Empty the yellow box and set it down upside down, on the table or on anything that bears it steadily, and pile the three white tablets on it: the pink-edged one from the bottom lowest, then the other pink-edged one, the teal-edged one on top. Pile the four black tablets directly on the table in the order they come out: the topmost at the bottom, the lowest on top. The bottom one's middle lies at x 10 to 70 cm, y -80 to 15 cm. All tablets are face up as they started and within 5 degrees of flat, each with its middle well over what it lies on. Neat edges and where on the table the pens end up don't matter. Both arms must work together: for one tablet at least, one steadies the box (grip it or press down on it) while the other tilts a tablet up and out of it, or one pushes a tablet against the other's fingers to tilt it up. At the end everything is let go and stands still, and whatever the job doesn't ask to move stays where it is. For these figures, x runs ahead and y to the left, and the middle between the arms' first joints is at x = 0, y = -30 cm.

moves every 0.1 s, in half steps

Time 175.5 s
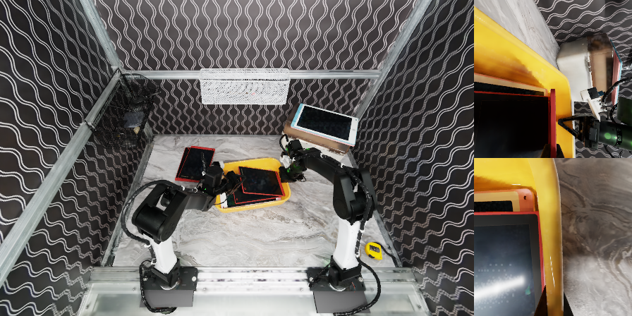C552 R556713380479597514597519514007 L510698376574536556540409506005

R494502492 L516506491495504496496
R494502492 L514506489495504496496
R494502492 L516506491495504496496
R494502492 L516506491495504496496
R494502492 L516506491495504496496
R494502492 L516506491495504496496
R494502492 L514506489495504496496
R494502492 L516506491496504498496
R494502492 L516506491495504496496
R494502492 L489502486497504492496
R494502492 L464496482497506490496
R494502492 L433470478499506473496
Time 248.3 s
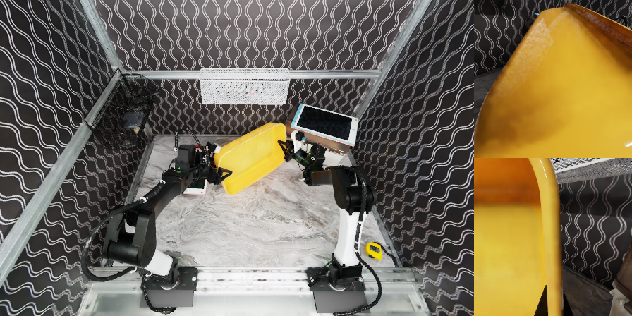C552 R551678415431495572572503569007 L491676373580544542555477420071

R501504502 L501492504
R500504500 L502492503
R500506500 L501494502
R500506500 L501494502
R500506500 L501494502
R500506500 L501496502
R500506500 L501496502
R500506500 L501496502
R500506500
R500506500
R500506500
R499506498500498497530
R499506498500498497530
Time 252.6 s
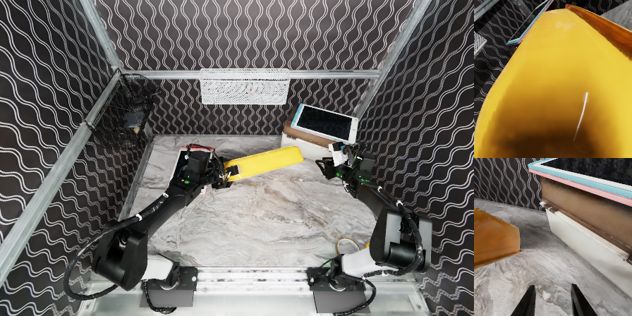C552 R592679385460544581591509540036 L498673369567548557520562424071

R502492466479514473505 L502506509571514534490
R503494460479512473505 L503502508574516532490
R504492472486508478500 L503506510575516529490
R506488485494506485500 L503512510575518529490
R506486498500502490500 L503526510572518528490
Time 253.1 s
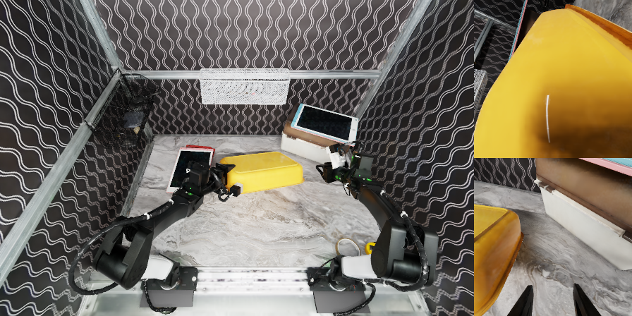C552 R592681379470557577594504533040 L499679368568538562495587452071

R501482502502500493500 L503538510571518527490
R451480525505498494500 L499552508571520524490
R401482545508498494500 L495560506573524520490
R411484542509498496500 L496528505558516511490
R463490533506506498500 L491506502539508505490
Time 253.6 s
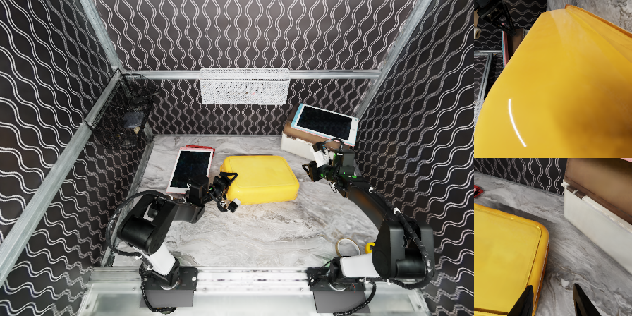C552 R577681381467559574592502540040 L500692369574526562477596487071

R513488523507512500500 L492490496520500503490
R519482521507512500500 L493486498512496499490
R513480520508508501500 L490492497506494498490
R512482519508506501500 L489496498503494498490
R508484517507504500500 L490498500502494499490
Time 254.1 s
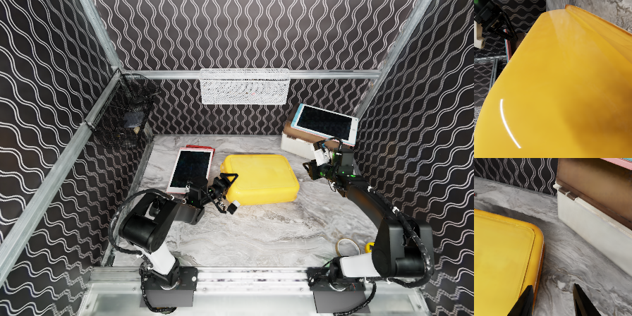C552 R579680383471558576594501535040 L500691368575523562476597494071

R506490511 L491496502502494499490
R501496504 L492496503500494497490
L495496504
L497494502
L498496501
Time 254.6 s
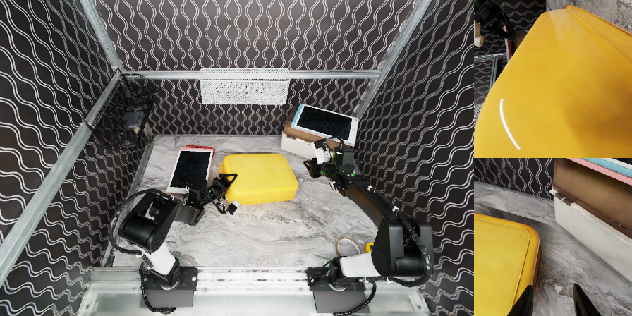C552 R579679384472556578594500534040 L499691369573522564476597494071

hold
hold
hold
hold
hold
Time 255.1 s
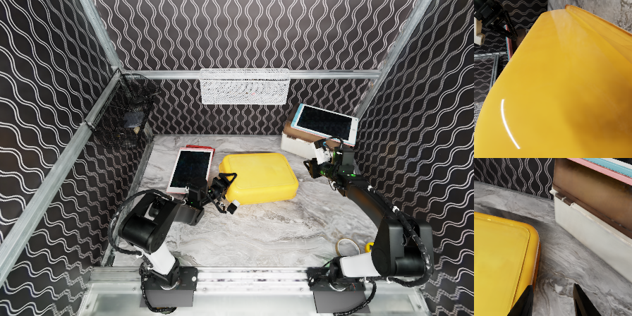C552 R579679384472556578594500534040 L499691369573522564477597493071

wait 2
R464510479
R431516459
R405526467
R397526483
R397534513504506502500 L500520500
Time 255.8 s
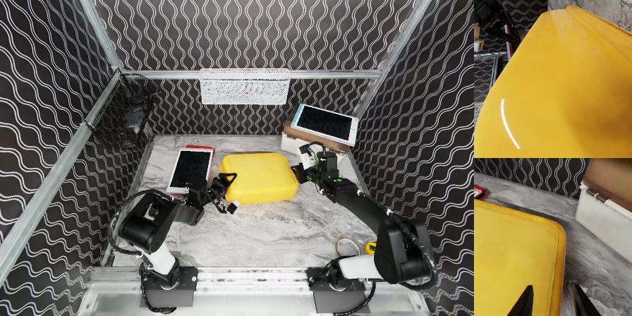C552 R563683380469557576592500538040 L499691369573522564477597493071

R393556524501510502500 L500540500
R409572522501510502500 L501542502497500502515
R431564522504512502500 L500540503494500505515
R470542520511512504500 L500530503492500506521
R492536516511510504500 L500538503486498508509
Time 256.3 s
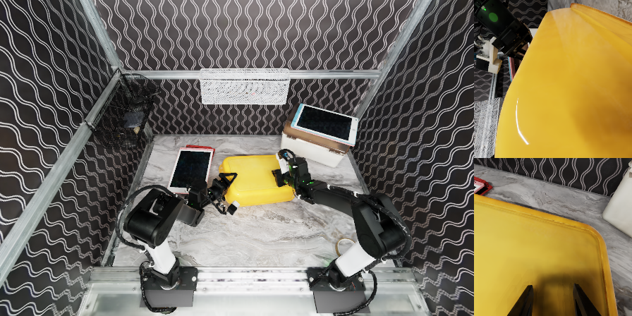C552 R547696384470557576593500536040 L499693369573520565478597495091

R501542502504506502500 L498556501482498509505
R502548493 L496568501478498511500
R504550485495502496500 L489578496477498513500
R504552482492502496500 L481582492475498514500
R506552478491500494500 L474586482471498515500
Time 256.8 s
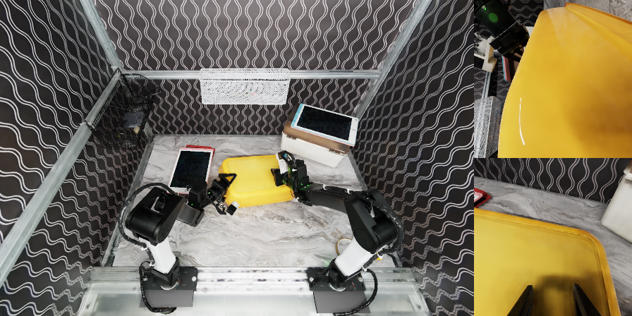C552 R546697387470552580594501534040 L498696370572523566477597491093

R506554478488500494500 L467592473468500517500
R507554477487500492500 L464594462466502515500
R507552477487500492500 L465588457470504513500
R507548477490500493500 L452568443470504507500
R507546477490500493500 L442548433468502501500
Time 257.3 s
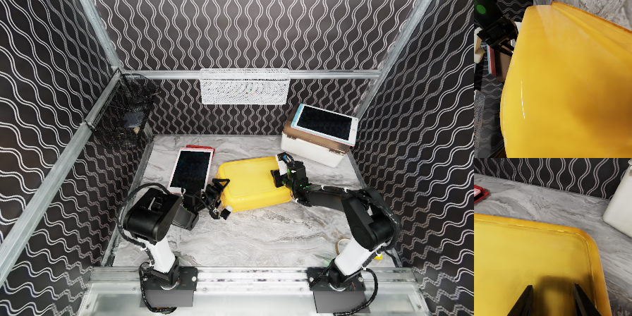C552 R546700387470553580594501534040 L489704365569531565475595481093

R507540480491500494500 L444532432476504501500
R506536481491500494500 L453526435480506500500
R507536480491500494500 L465502444471504495500
R506534481491500494500 L468478451458502487500
R506530481491500494500 L483492460457502490500
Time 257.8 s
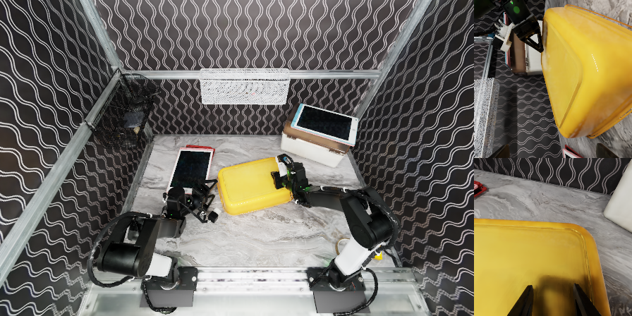C552 R547702386471554579594501534040 L478691359569524568483597483093

R504522485494500495500 L495534466454504495500
R502518489495500496500 L504582469450506500500
R502518489495500496500 L502588473454504505500
R502518489495500496500 L501570479464504505500
R502518489493498498500 L501562482468504504500
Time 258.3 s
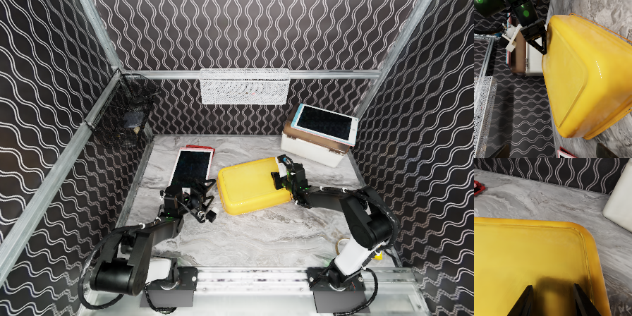C552 R547702385472554579594500533040 L478692357570530565485595472093

R502518489493498498500 L501552484474502502500
R502516489493498498500 L500536487481502502500
R502516489493498498500 L500522490488502501500
R502516489493498498500 L500514493491502502500
R503516490493498498500 L499508496
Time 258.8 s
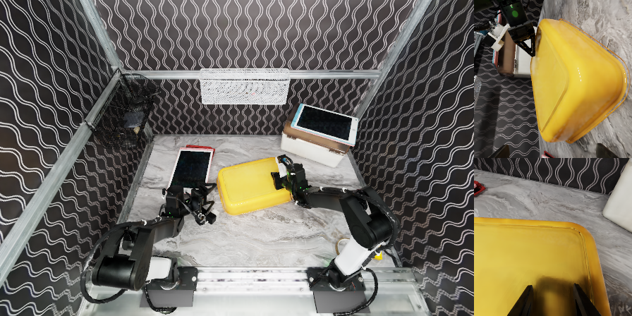C552 R547702385472553580594500533040 L478698355571537561484592463093

R503516490493500498500
R501514492493500498500
R502512493493500498500
R502512493493500498500 L501496502
R502512493495500496500 L501496502
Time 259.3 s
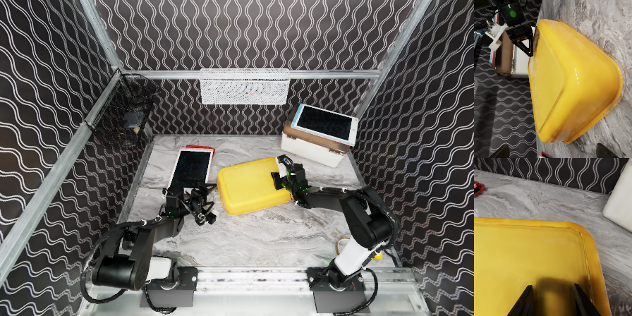C552 R547702385472553580594500533040 L478698355571538560483591462093

R502512493 L501496502
R502512493
R502512493
R502512493
R502512493
R501510494
R501512494
R509482488 L495500506471480479500
R516452481 L488502514440460460500
R539414478507496480500 L482504516414440442500
R555376486528492464500 L478510517399428433500
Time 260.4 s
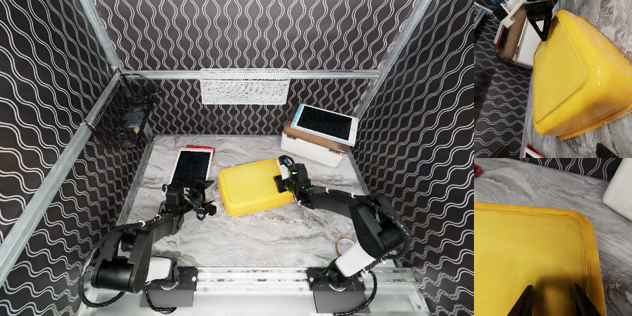C552 R550702378475564573593496536040 L477696358567540562506581442093

R575344506553490435500 L473518511393420428500
R591316527576488415500 L472526506389416423500
R597314549585488403505 L471526502391412422500
R599324558585490398505 L470522500394408423500
R586340568581492408505 L469518499399404423500
